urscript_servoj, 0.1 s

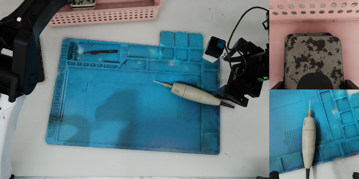R joints 2 82 62 -59 -27 -64, 270 -214 142, 15 46 -88, 94 -35 -2, 86. L joints -18 149 127 -34 -13 -17, 608 141 41, 59 4 -80, 5 -100 -1, 70. Camera -5 -6 859, 32 0 -95, 0 -100 0
servoj([0.0279, 1.4349, 1.0747, -1.0285, -0.4651, -1.1134]) # right
rq_move(3) # right
servoj([-0.3227, 2.5945, 2.2245, -0.6018, -0.2202, -0.2938]) # left
rq_move(49) # left

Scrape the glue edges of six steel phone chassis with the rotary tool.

rq_move(1) # right
servoj([-0.3194, 2.5968, 2.2217, -0.5868, -0.2312, -0.3004]) # left
rq_move(169) # left
